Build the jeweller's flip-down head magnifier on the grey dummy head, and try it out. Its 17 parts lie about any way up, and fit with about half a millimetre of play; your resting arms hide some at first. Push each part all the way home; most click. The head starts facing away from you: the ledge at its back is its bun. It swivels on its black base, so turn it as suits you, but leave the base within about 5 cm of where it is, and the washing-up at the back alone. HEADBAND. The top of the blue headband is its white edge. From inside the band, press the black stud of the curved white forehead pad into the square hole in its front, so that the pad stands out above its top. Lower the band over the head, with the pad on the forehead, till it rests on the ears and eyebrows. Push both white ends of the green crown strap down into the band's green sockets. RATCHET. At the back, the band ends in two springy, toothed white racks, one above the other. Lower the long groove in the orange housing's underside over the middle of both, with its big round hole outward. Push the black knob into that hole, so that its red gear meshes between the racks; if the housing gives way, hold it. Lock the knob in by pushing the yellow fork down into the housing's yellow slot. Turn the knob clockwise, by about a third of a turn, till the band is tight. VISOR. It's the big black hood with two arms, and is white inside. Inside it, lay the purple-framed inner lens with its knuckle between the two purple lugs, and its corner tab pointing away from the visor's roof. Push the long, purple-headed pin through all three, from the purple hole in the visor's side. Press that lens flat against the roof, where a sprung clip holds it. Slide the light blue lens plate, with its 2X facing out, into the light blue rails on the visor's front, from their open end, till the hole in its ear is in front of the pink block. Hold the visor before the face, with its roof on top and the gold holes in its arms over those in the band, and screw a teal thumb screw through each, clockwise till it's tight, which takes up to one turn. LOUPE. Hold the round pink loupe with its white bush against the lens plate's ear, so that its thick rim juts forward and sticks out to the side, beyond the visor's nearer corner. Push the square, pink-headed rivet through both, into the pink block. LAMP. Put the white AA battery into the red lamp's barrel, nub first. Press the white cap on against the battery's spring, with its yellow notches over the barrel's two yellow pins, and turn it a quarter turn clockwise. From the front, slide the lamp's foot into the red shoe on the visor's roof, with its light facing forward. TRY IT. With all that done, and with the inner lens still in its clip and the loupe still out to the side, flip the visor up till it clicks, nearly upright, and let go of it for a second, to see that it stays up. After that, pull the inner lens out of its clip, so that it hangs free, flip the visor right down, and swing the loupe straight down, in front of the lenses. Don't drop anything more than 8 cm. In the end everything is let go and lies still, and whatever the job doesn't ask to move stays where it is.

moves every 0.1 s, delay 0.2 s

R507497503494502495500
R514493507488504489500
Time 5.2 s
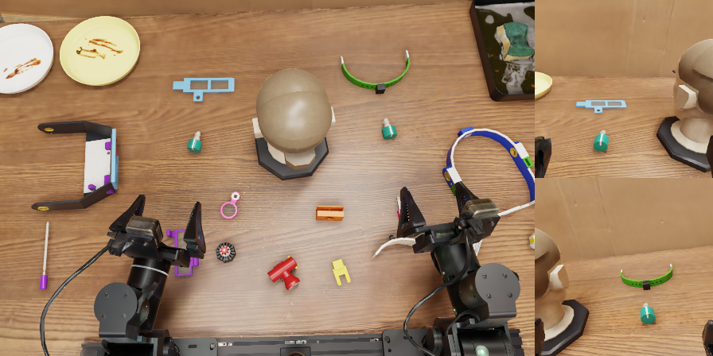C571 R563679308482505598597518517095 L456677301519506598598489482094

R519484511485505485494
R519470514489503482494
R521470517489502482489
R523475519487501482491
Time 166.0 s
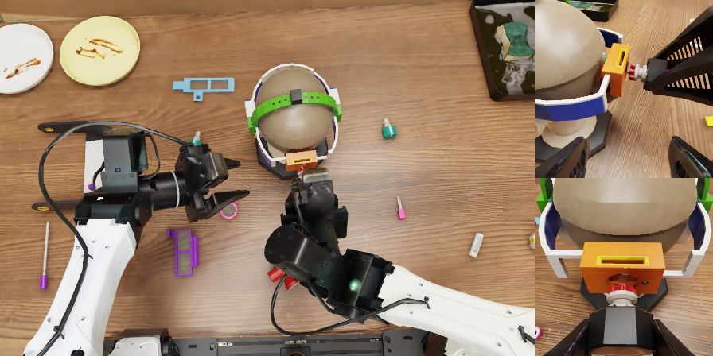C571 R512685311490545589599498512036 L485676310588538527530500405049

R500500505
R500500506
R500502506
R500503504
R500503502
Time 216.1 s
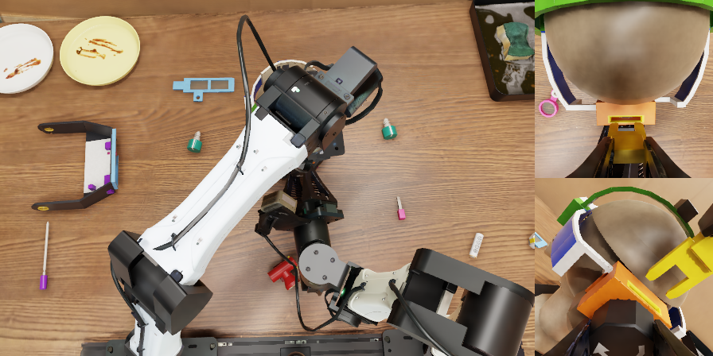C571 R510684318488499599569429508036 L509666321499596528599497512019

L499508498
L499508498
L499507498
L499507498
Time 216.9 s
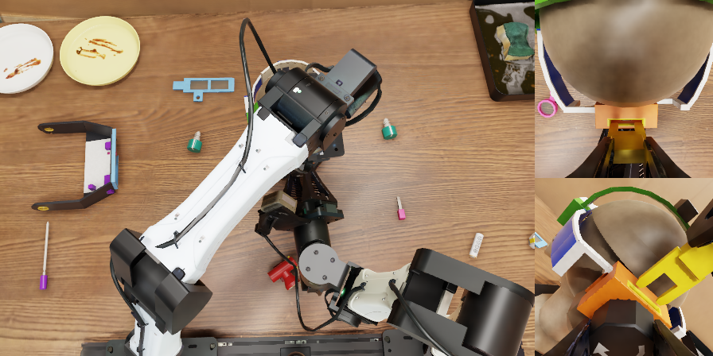C571 R510684318488499599569429508036 L509669321499596527599498513019

hold
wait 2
L500501500
L500504500502500499490
L499504499
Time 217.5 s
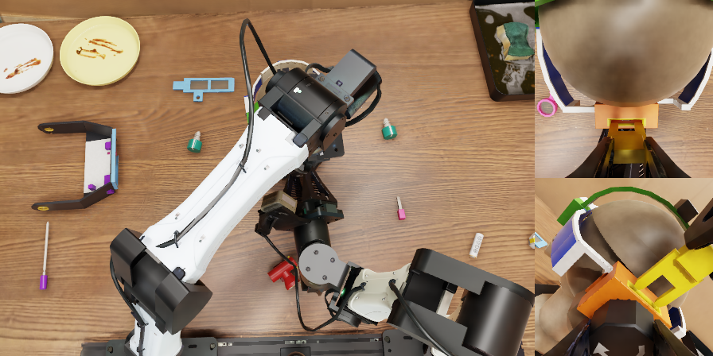C571 R510684318488499599569429508036 L509669321499596527599498513019

L499501499
L499495499
L499492499
L499490499
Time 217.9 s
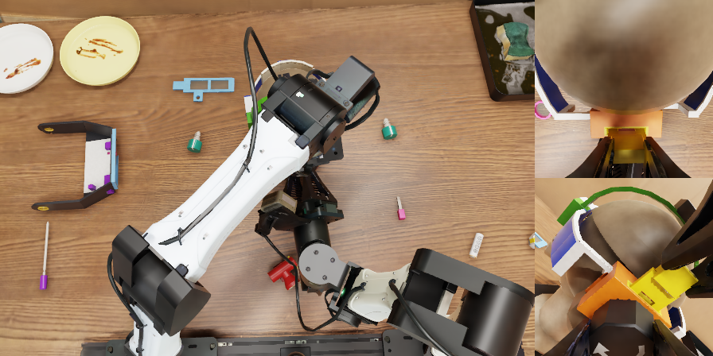C571 R510684318487499599569429508036 L510673322498597526599498513019

L499490499
L499490499
L499490499
L499491499
L500495499
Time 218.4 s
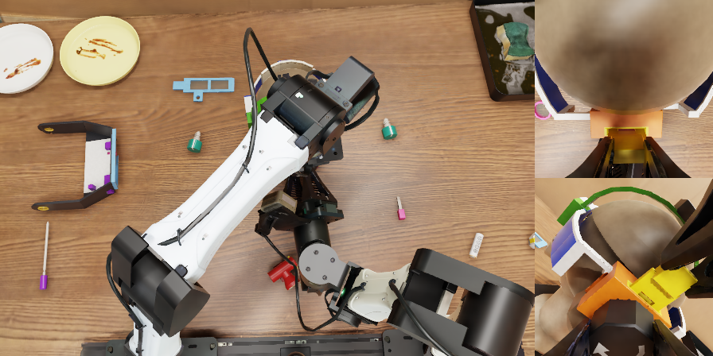C571 R510684318487499599569429508036 L509673321499596527599498513019

L500498500
hold
hold
hold
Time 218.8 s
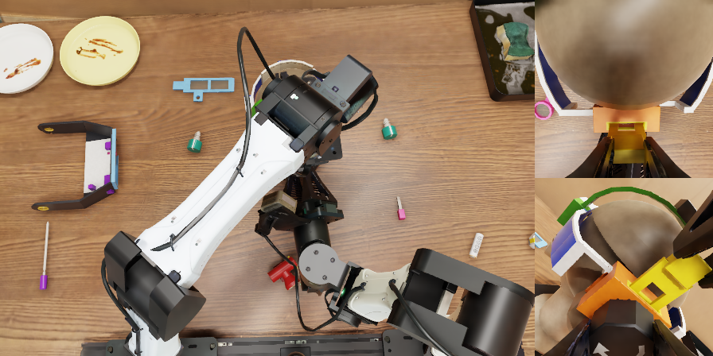C571 R510684318487499599569429508036 L509671321500596528599496513019

L500500501
L500504501
L500508501
L500511501
L500512501
L500511501
L499510501
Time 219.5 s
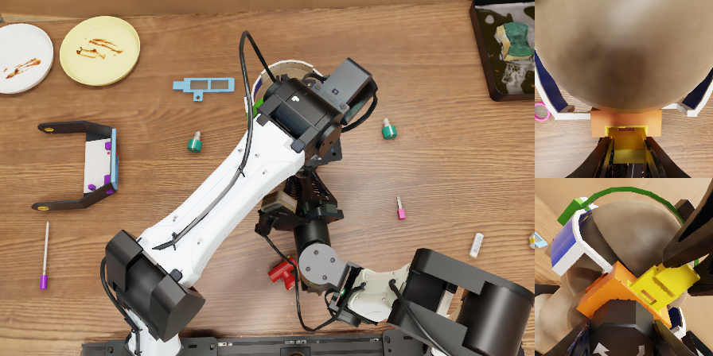C571 R510684318487499599569429508036 L509672321500596528599497513019

L499507501
L500506500
L500507499499500501490
L500509498498500501490
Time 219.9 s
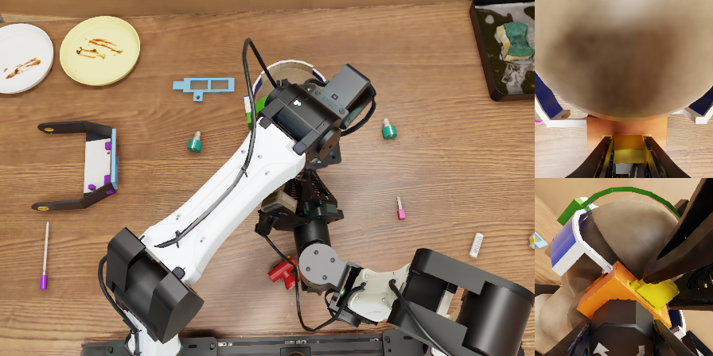C571 R510684318487499599569429508036 L509676322499596528599497513019

L500510498497500502490
L500510498497500502490
L500510498497500502490
L499510498497500501490
L499510498497500501490
L500510498497500502490
L500509498497500501490
L500509498497500501490
L500510498497500502490
L500504499499500501490
L500497500501500499490
L500498501500500500514
L500498500500500500514
L500498500500500500511
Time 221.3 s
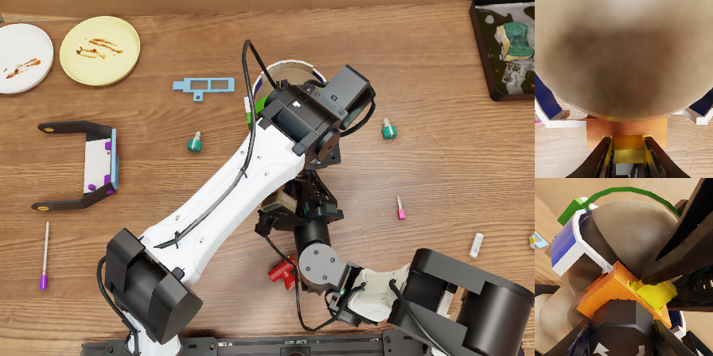C571 R510684318487499599569429508036 L509676322499596528599497513020

L500498500
L500498500
L500498500
L501493499
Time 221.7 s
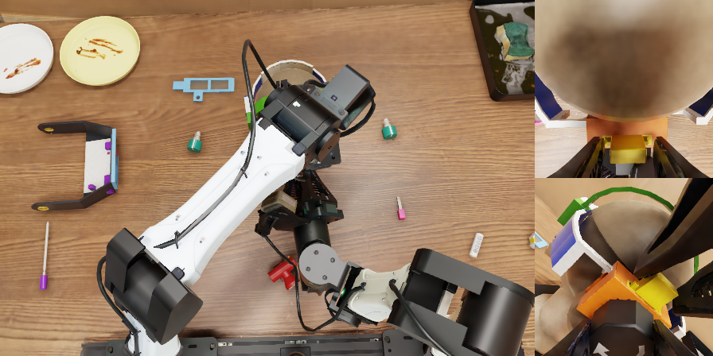C571 R510684318487499599569429508036 L509676321499596528599497513031

L501487498
L502476497
L504467496503500497500
L505474498503500497500
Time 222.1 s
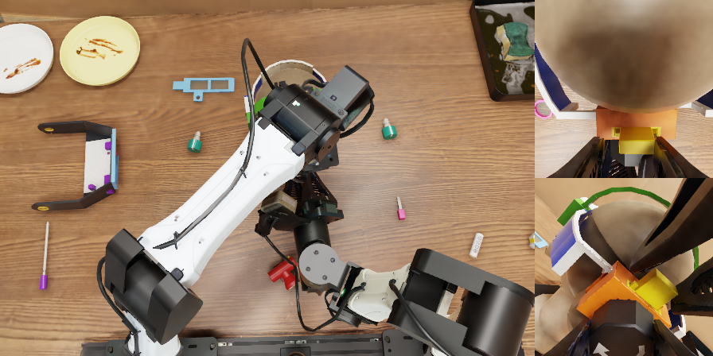C571 R510684318487499599569429509036 L508675320498596526599499513031

L507485500503500498500
L506493500
L506496500
L506496501
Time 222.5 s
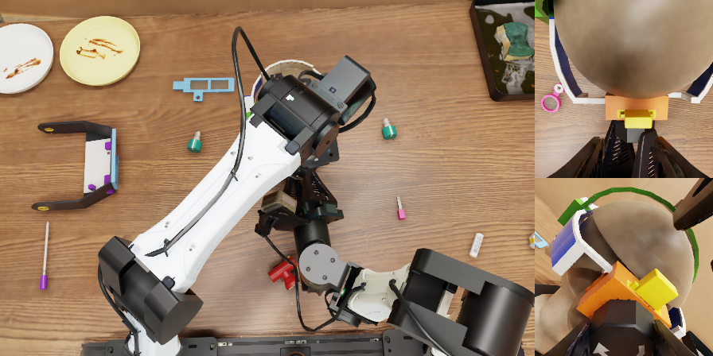C571 R510684318487499599569429509036 L507668319499596527599497515031

L506496501
L504498501
L502501501
L501502501
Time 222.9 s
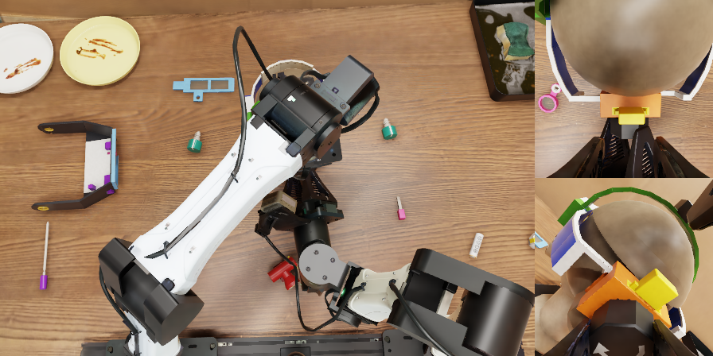C571 R510684318487499599569429509036 L508667319500596528599496514031

hold
hold
hold
hold
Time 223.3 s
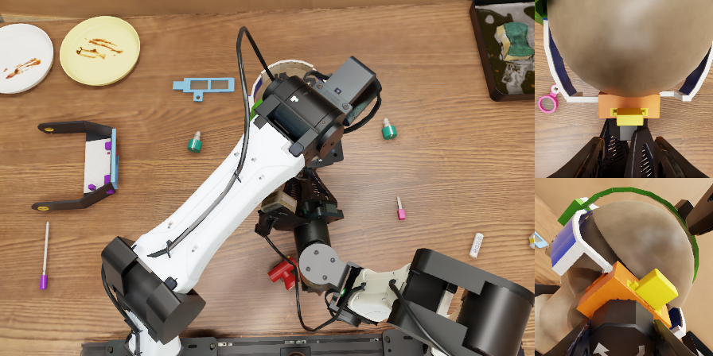C571 R510684318487499599569429509036 L509668319499596528599497514031

R501501500498501520490
R500502499496501539490
R500502499493500556490
R500502499492500565490
R499502499492500569490
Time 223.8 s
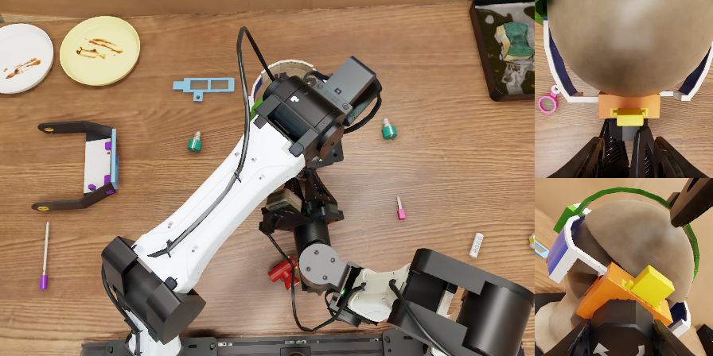C571 R510684318487499599582443510036 L509668319499596528599497514031

R499501499492500570490
R498502499491500571490
R498502499491500572490
R498500498491500572490
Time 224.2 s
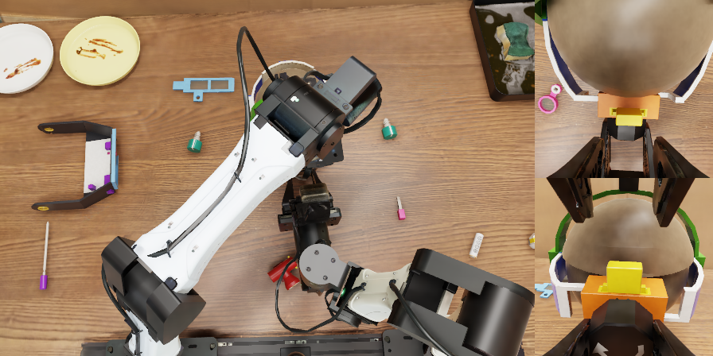C571 R510684318488499599599506512036 L509668319499596528599497514031

R497500498491500572490
R497500498493500562490
R497499498494500552490
R497499498495500544490
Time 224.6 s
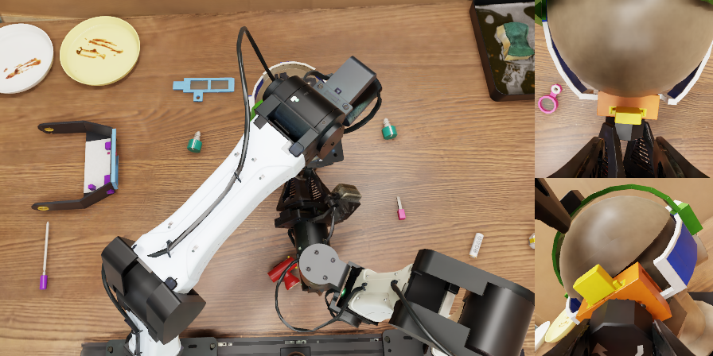C571 R510685318489500599573568508036 L509668319499596528599497514031

R497499498495500540490
R497499498496500538490
R497498498496500537490
R497499498496499537490
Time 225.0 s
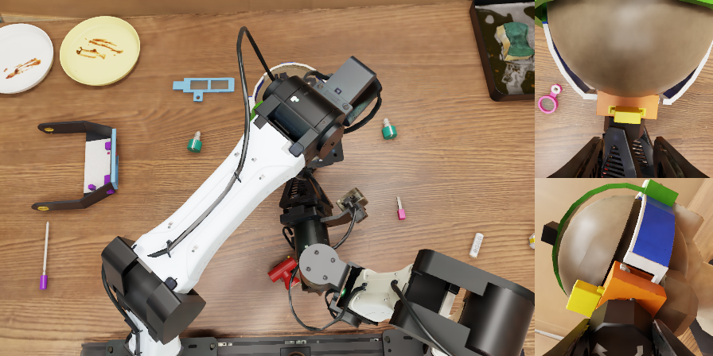C571 R510685318489500599537593504036 L509668319499596528599497514031

R497498498496499537490
R500500500500500500490
R500500500500500500490
hold
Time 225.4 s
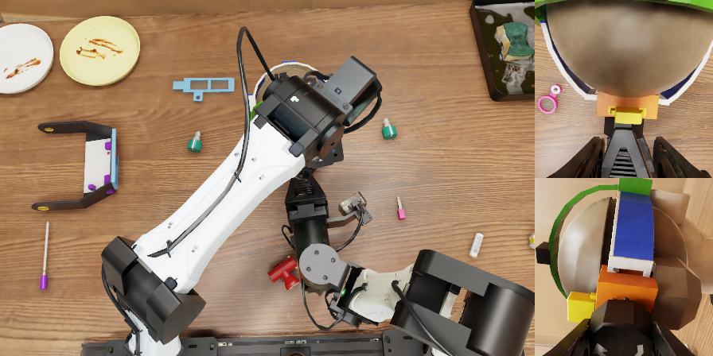C571 R510685318489501599510599500036 L509668319499596529599497514031

hold
hold
hold
hold
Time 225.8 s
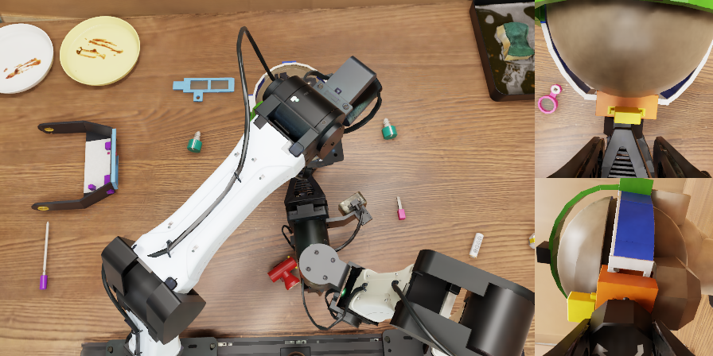C571 R509685318489501599512599501036 L509668319499596529599497514031

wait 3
R500500500500500502529
R500500500500500502529
R501497500500501503517
R502496501501502502500
R503495501501502502500
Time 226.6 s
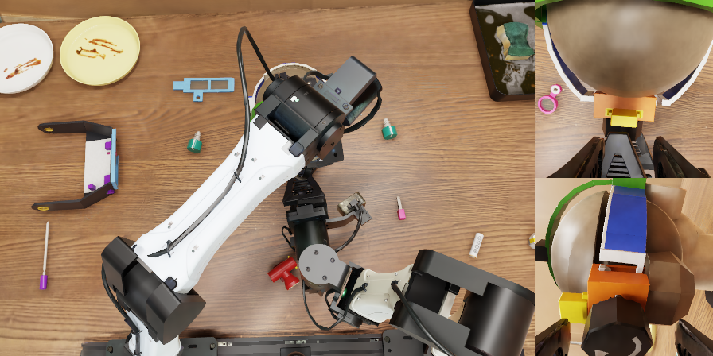C571 R509686318487502599512599500063 L509668319499596529599497514031

R502494501
R502495501
R501496501
R501496501
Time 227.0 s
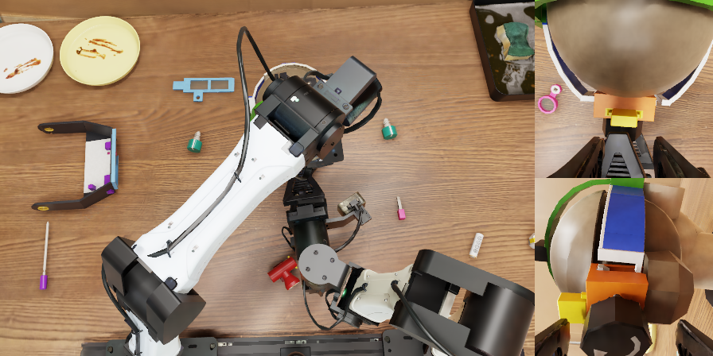C571 R509686318487502599511599499064 L509668319499596529599497514031

R501496501
R501496501
R501496500
R500496500
R500496500
R500497501
R499497500
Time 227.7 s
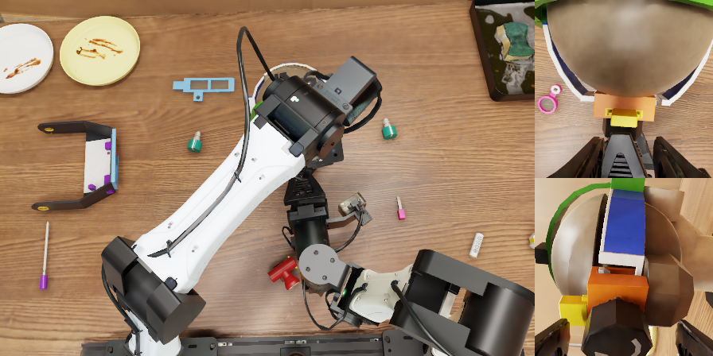C571 R509686318488502599511599500064 L509668319499596529599497514031

R499498500
R499498500
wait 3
R502494488500498498500 L485496502499500500500
R506489476500496497500 L471493504498501500500
R508489470499496496500 L464491504497501499500
R512494479498495491496 L455495502496502499500
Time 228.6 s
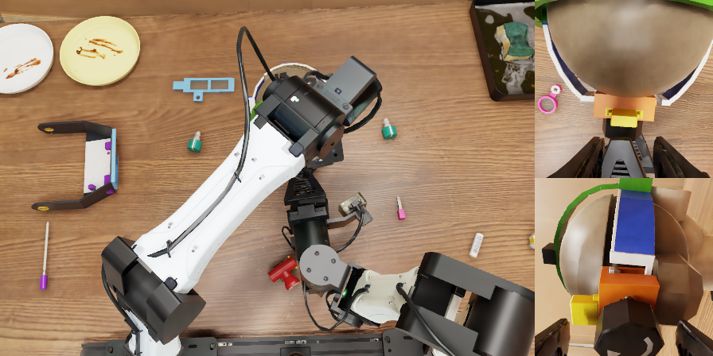C571 R509683316487501599510600501064 L508667320499596529599497514031

R512496489498494488500 L453502498495503500500
R512495494498492486500 L453508497495504500500
R506501496498492489500 L466508496495504500500
R505505499498492488492 L467511493495505499500
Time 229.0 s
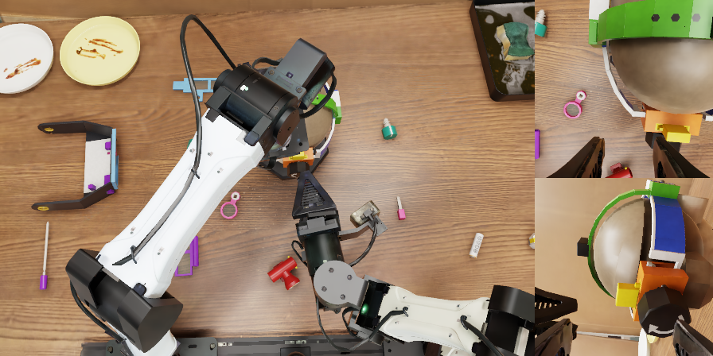C571 R512676310483502598516599501061 L495665322499596528599496516031

R504511500497491485492 L465514491496505499500
R505510500497490483500 L457517489495505499500
R502509499497491487500 L467512490496504499500
R501512499497491487492 L470515488496505498500
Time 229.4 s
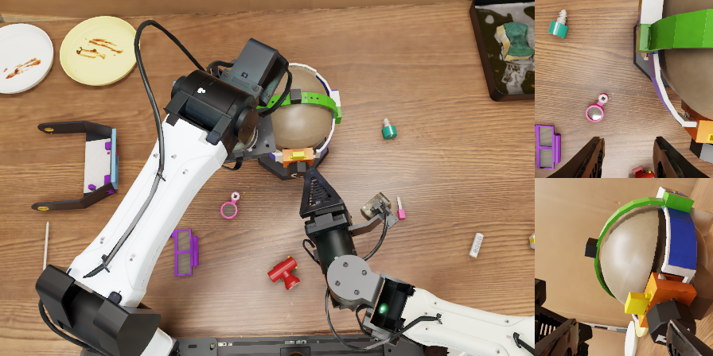C571 R515673311478505597526597501053 L484669322500597526599496515031

R501514501497491485492 L469520486497505498500
R503512502497491484500 L462525482496504498500
R501511501497492487500 L472518485496504498500
R499509501498491488493 L475520483497505498500
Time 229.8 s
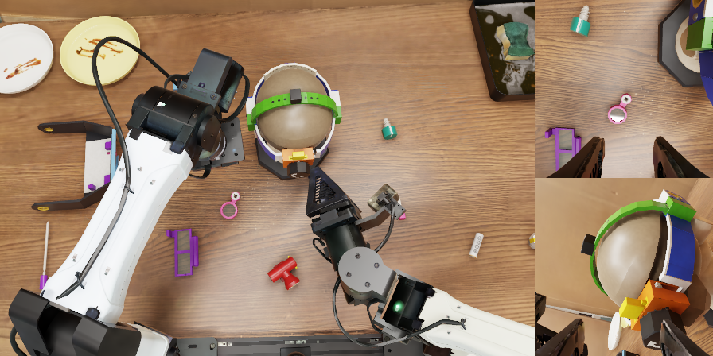C571 R517674311473510596538593501046 L473673320501597525599495514031

R500509502497491487493 L475525481497505497500
R501508503497490485500 L468530476496504498500
R498504502498491489500 L477522481497504498500
R496500502499491490493 L481524479497505497500
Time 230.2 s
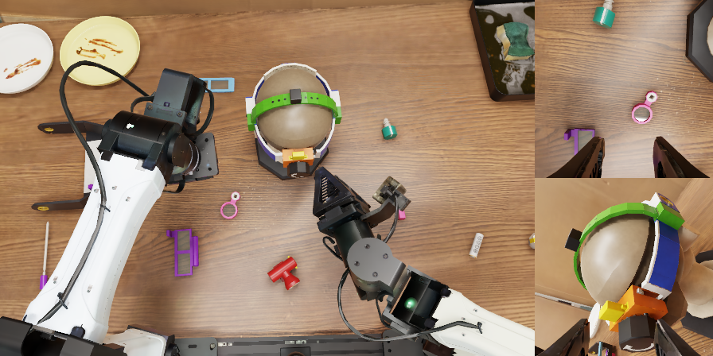C571 R520676312470517594550587501040 L463679316502597525599494513031

R498503502498490489493 L481529477498505497500
R501504504498490487500 L476534472498504497500
R498501502499491491500 L483526477497504497500
R497501502498490490492 L486527476498505497500
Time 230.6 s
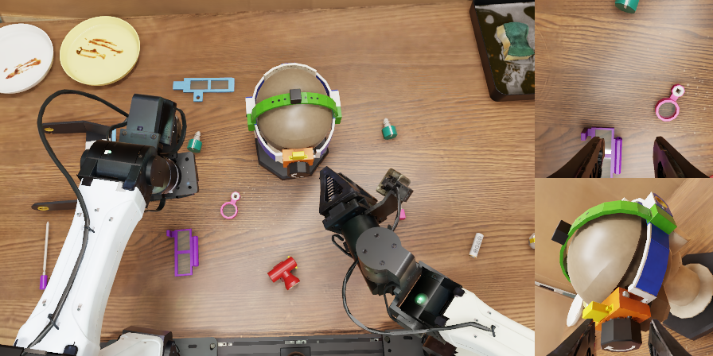C571 R522677313466523591560580502033 L456686312504597525599493512031

R499503503497490489492 L487531476499505497500
R501503504498489488500 L484537469498504497500
R497502502499490491500 L489529475497504497500
R497503502498489491492 L491530475498504497500
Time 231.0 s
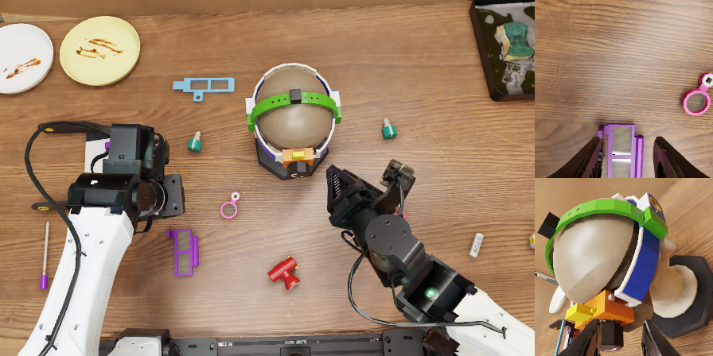C571 R524678315464529589569573504026 L450695306505596526599492511031

R499504503497489490492 L492533474499504497500
R502504504497488489500 L491539467498504496500
R498501502498489491500 L495530473498504496500
R500503504498486489491 L500518482498504497500
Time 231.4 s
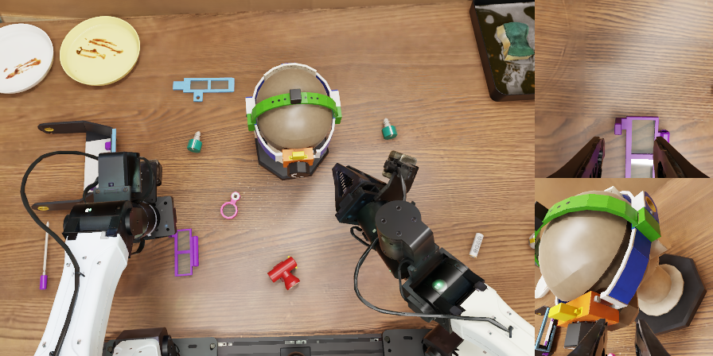C571 R527679316461536585576565507019 L445704300505596527599492510031

R503505507497484487491 L503509491499504497500
R506510516497480485487 L503507492499502497500
R502514521497477485491 L503507492498502497500
R496513514497479489500 L503507491498501497500
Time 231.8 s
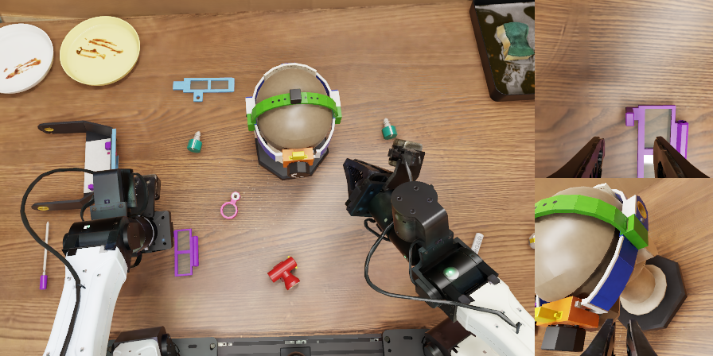C571 R530680319460541582581557511010 L444708296506596527599491508031

R490514510499482494500 L502507491498501497500
R488513510500486497500 L502506493499501497500
R491515512499490498500 L502503496
R493514511499492499500 L501501498
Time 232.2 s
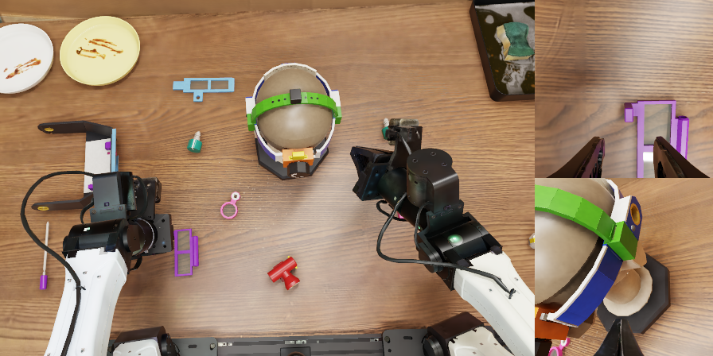C571 R533683325454548574585547522000 L444709295507596526599490507031

R494510510499493500500 L501500500
R495509508499494500500
R495509507499495500500
R495508508499496500500
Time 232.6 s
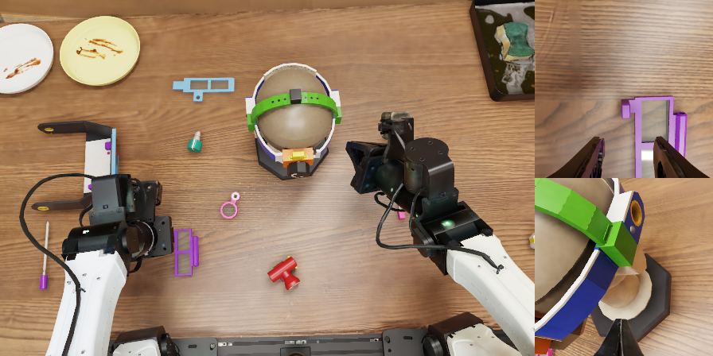C571 R531686330450548572585545529000 L445709294510596525599488506031

R496509508498496500500
R497509508498496501500
R497507505498497501500
R496506502498497501500
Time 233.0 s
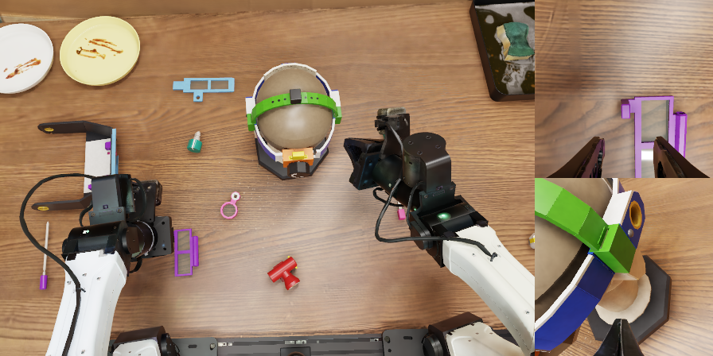C571 R531688332449549571584544531000 L445710294510596525599488506031

R496504501498498501500
R496504501498498501500
R496504501498498501500
R496504501498498501500
R497504501
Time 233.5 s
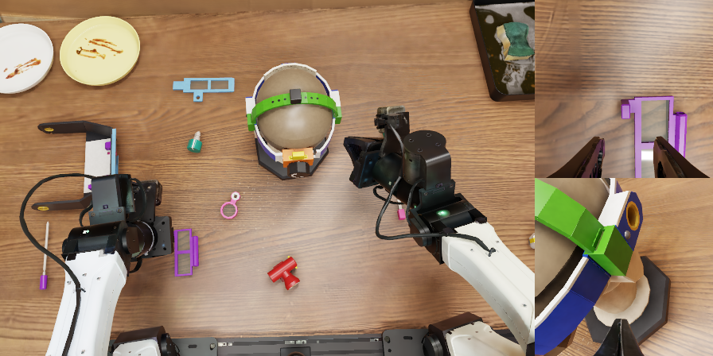C571 R531689333448549570584543532000 L445710294510596526599488506031

R498502500
hold
hold
hold
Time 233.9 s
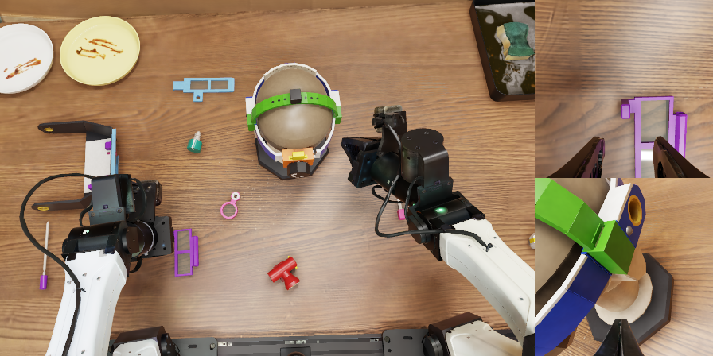C571 R530690333447549569583544533000 L445710294510596526599488506031

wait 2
R495506509500503500500
R489511516501505501500
R488514521500507500500
R489514521498507500500
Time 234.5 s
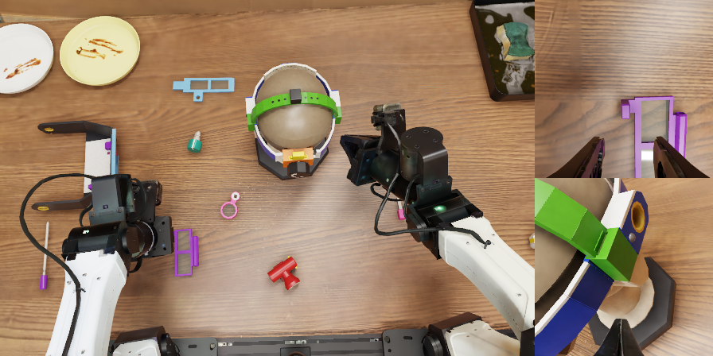C571 R529689335446547570583545534000 L445710294510596526599488506031

R497506521499501499500
R502500519501495499500
R502497516502486499500
R502494518504480499500
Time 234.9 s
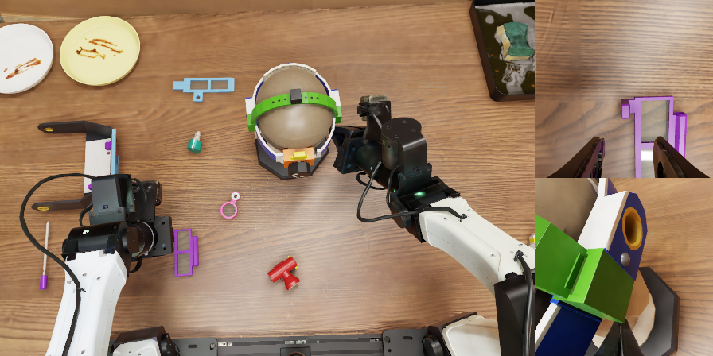C571 R525694341447549570583545532000 L445710294510596526599488506031

R500494517504477498500
R498493516505475498500
R495492515506473499500
R494492515507472499500
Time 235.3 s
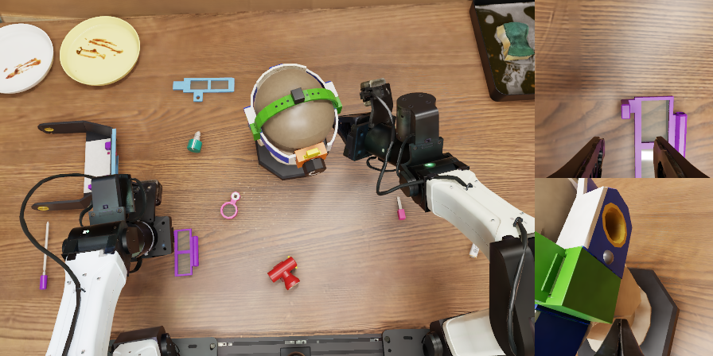C571 R526695346435550557576547545000 L445710294510596526599488506031

R492491514508472500500
R490490513509471500500
R488490513510471501500
R487490513511471502500
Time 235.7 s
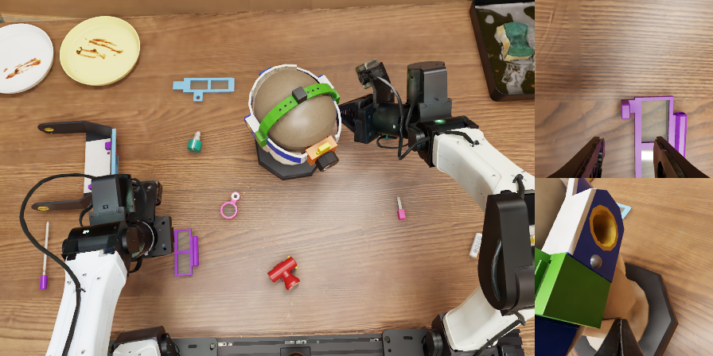C571 R526695351423552538562548562000 L445710294510596526599488506031

R485489513511470503500
R484489513512470504500
R486489513513471505500
R488489512514473506500
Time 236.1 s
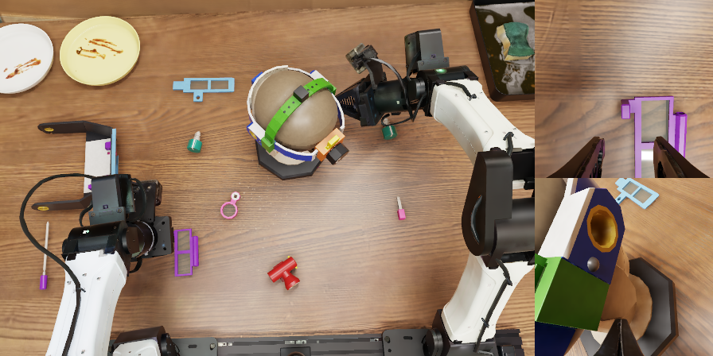C571 R524695355416553514544551574000 L445710294510596526599488506031

R498486508515480506500
R505484506515488507500
R509483502511493506500
R512490499505496504500
